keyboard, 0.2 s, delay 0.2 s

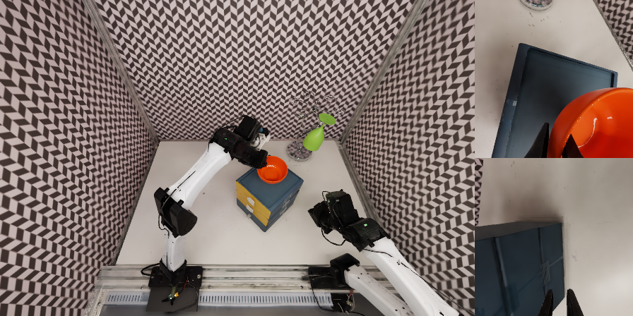R 282 739 316, -23 79 57, 50 60 -63, 9. L 89 600 455, 55 80 22, 74 -35 -57, 11. Camera 889, -1 78 63, 100 2 0

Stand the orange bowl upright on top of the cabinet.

L> f3 s1 k1 x6
